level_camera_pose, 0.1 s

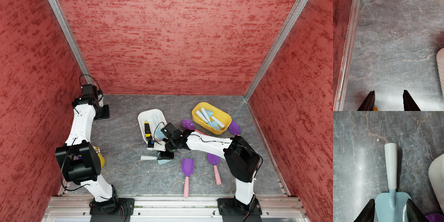R -25 819 361, -56 83 -4, -3 2 100, 39. L -330 691 527, -8 89 44, 98 0 18, 36. Camera 887, 1 78 63, 100 -2 0
R494705340444583496497502600039 L417673382492589544598500518036

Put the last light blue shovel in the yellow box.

R490710341439579496494501600040 L417673382492589544598500518037
